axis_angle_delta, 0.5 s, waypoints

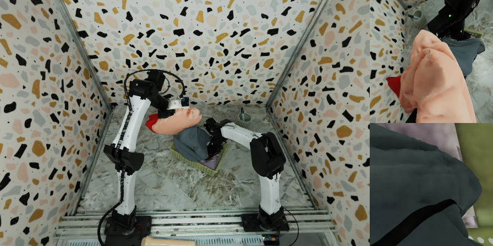R 315 -79 39, -15 25 -96, 57 -77 -29, 30. L 405 91 304, 24 -53 -81, -95 2 -30, 12. Camera -125 62 875, 64 -2 -77, -2 -100 0

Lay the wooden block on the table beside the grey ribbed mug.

right position: 0.1 -1.2 2.8; rotation: 0.03 -0.42 -0.91 14.3; gripper: 0.0
left position: 0.0 0.0 0.0; rotation: -0.30 -0.94 -0.17 0.1; gripper: 0.0
